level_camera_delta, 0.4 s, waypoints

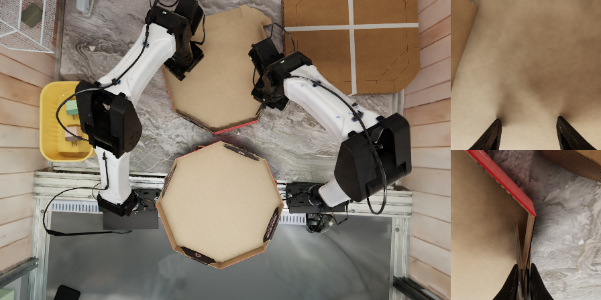R 130 712 174, 2 100 0, 87 -2 -48, 14. L -125 724 280, -1 100 1, 68 0 74, 58. Camera 739, 0 100 2, 100 0 0

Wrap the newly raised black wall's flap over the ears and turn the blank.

R504499494499501501486 L504515497498501500501
